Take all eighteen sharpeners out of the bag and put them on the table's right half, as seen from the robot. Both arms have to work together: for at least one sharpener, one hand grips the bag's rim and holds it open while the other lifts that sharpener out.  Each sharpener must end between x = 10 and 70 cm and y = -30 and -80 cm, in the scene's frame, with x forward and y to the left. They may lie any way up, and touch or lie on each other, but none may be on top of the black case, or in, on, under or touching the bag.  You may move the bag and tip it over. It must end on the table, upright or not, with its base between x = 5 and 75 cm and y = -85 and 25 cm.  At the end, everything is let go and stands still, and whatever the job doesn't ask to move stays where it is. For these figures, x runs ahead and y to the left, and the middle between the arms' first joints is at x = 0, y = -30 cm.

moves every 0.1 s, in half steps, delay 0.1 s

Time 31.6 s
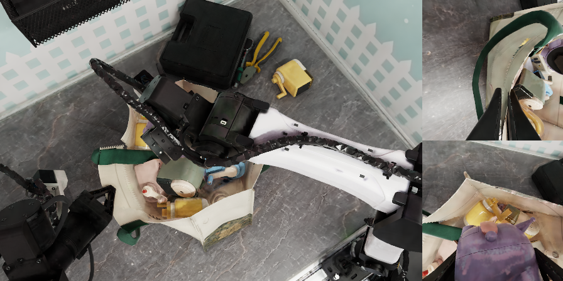C570 R478658316460583539569498573079 L453663284527562574560429538005

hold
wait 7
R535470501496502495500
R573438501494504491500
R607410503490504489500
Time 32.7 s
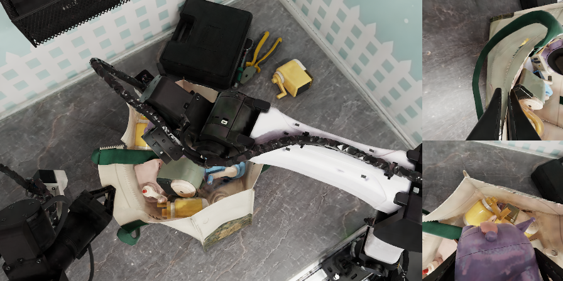C570 R481656316463584539569498572077 L453663284527562574560429538005

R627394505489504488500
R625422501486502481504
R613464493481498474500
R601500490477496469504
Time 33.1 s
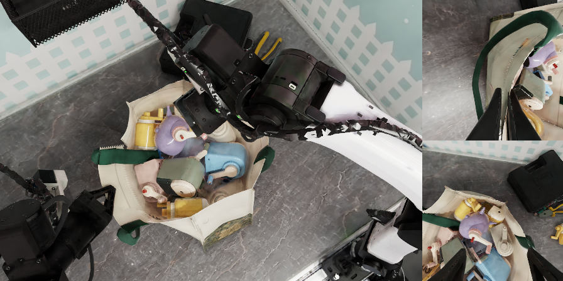C570 R496636321463582543574499567069 L453663284527562574560429538005

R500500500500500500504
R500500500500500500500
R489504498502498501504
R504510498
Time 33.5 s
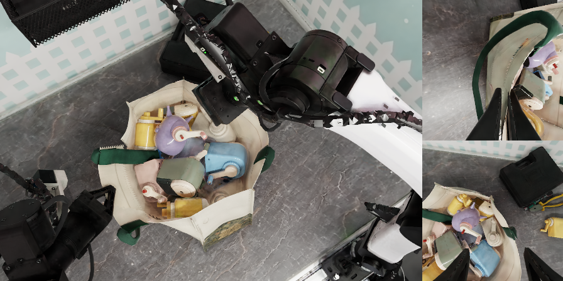C570 R501632322465584542575498566062 L453663284527562574560429538005

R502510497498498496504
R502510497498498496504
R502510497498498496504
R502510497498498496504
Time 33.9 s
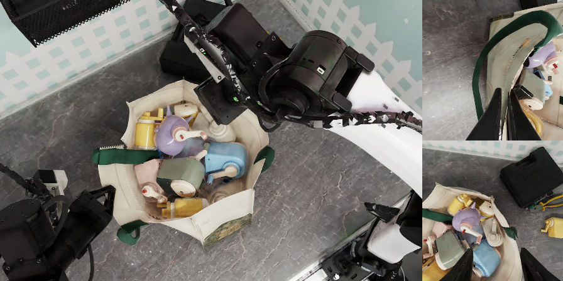C570 R501632322465584542575498566053 L453663284527562574560429538005

R502510497498498496504
R502510497498500496504
R502510497497500498504
R504510498497500498504
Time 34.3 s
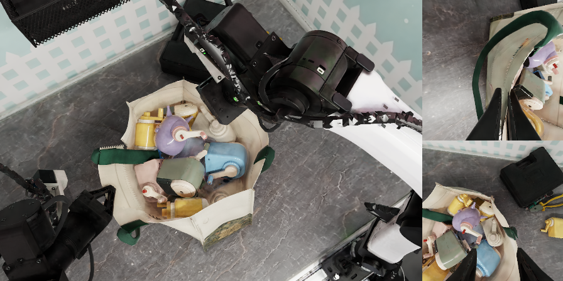C570 R501632322465584542575498566045 L453663284527562574560429538005

R504510498498500496504
R502510497497498498504
R501508498497500498504
R501506498498500499504
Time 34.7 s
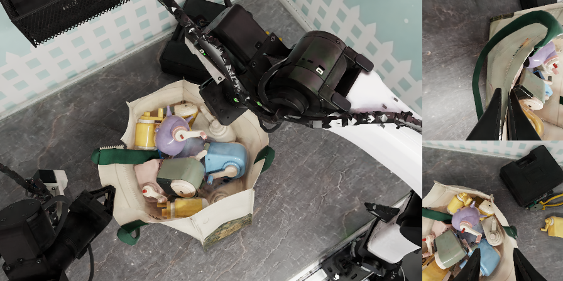C570 R501633322466584542575498566036 L453663284527562574560429538005

R498502499500498500504
R498502499500498500504
R497498501499500502504
R496498500499498502504
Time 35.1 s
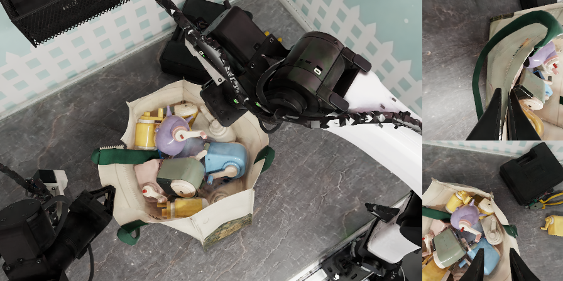C570 R502634321467585541575497566026 L453663284527562574560429538005

R496498500500500500504
R497496501502500501504
R497496501502500501504
R499496502502500501504
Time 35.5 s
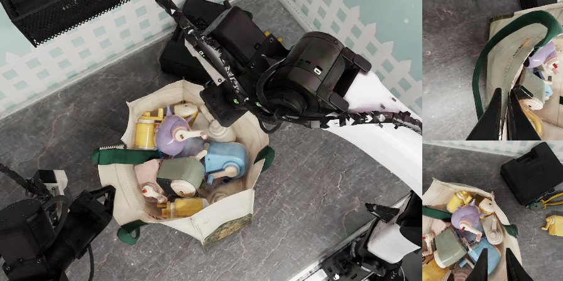C570 R501634321467585541575498566019 L453663284527562574560429538005

R499496502502500501504
R499496502502500501504
R499496502502500501504
R499496502502500501504
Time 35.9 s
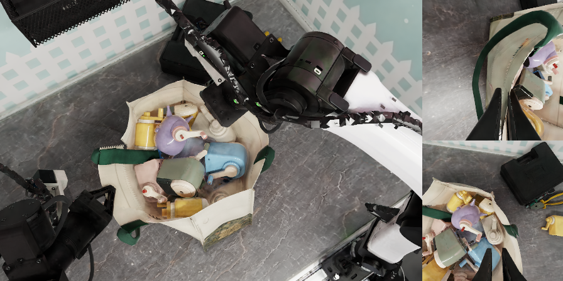C570 R501634321467585541575498566010 L453663284527562574560429538005

R499498502502500501504
R499498502502500501504
R499498502502500501504
R501498503500500500504
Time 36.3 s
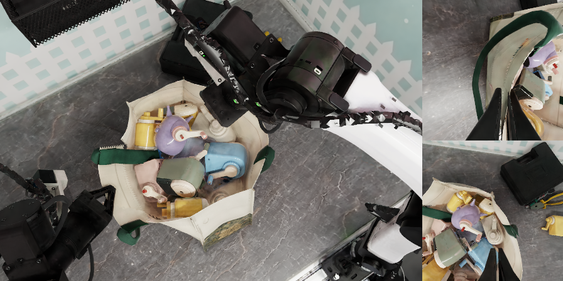C570 R501634321466585541575498566001 L453663284527562574560429538005

R501498503500500500504
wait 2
R490514482492486497500
R480532464483472497500
R471548449475460494500
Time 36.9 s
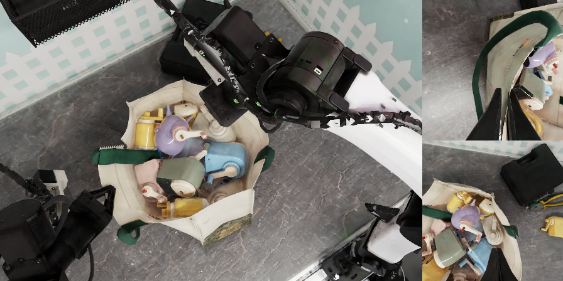C570 R501634320465585539572498569000 L453663284527562574560429538005

R467562439470454491500
R468576435467452489540
R468590430463450484540
R469592426461448483540
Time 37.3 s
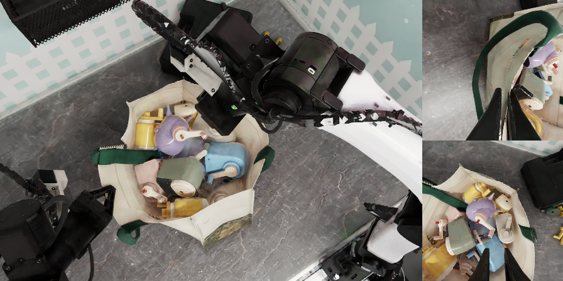C570 R496639314459588523557505582038 L453663284527562574560429538005

R468588423463446484540
R478568437470460488537
R482558439471462489518
R486552444471464489500
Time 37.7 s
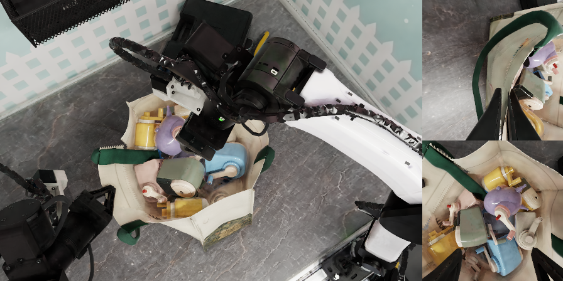C570 R492646308460591506541512590082 L453663284527562574560429538005

R485556445473466487500
R488544455476474489500
R492536457479476492500
R492526460480478494500
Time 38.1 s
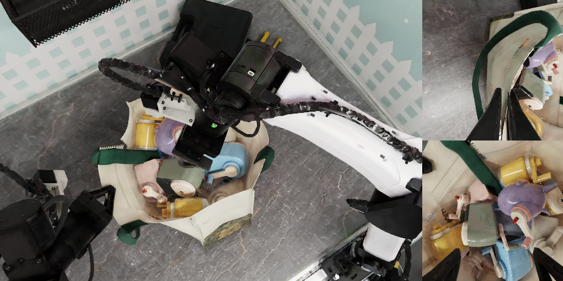C570 R490652303463593493529519594084 L453663284527562574560429538005

R491526461480480494500
R491530461481482493500
R494532461482482491500
R496532462482482491500
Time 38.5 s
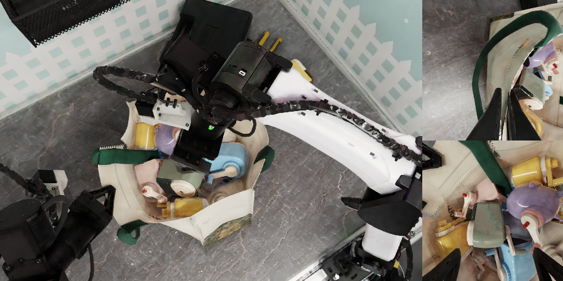C570 R488653301464592487522522595084 L453663284527562574560429538005

R495530464481482493500
R498526470483488494500
R501522472484492492500
R502518475485494493500
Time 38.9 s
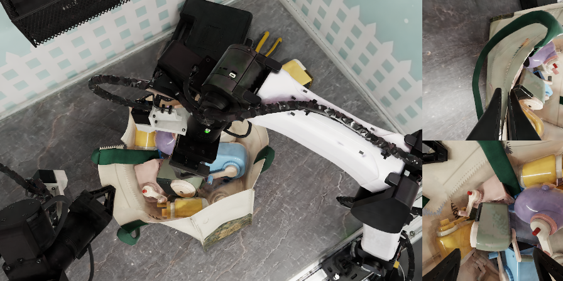C570 R487655299465592482516524596084 L453663284527562574560429538005

R502518475486494491500
R502518478486494491500
R502520478486496491500
R503518481488496493500
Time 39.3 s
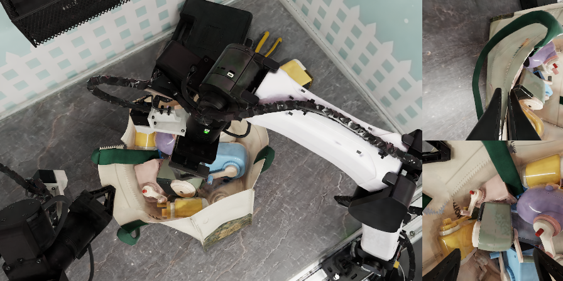C570 R487656298467592480515526595084 L453663284527562574560429538005

R504510486493498496500
R503504492
R502502497
hold
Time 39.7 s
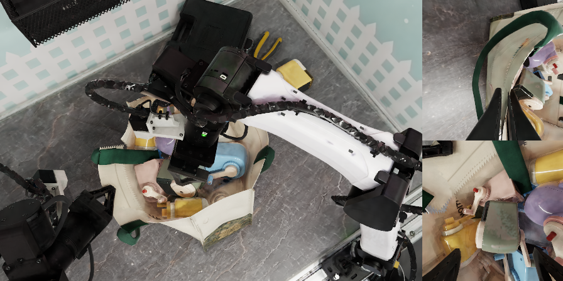C570 R487657296469592476515529594084 L453663284527562574560429538005

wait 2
R490530496502500501500
R478556493501502503500
R477548495
R468534499505502510500
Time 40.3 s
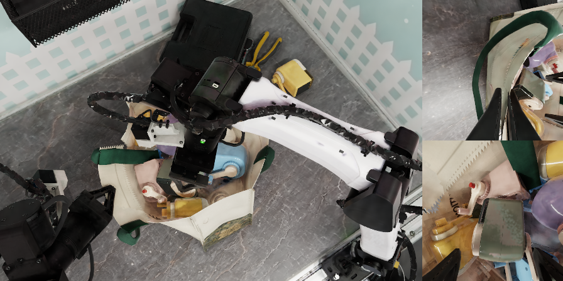C570 R487664294473593474515531594084 L453663284527562574560429538005

R461530502509504513500
R466536498505504510500
R472534496505504508500
R480520502504506505500
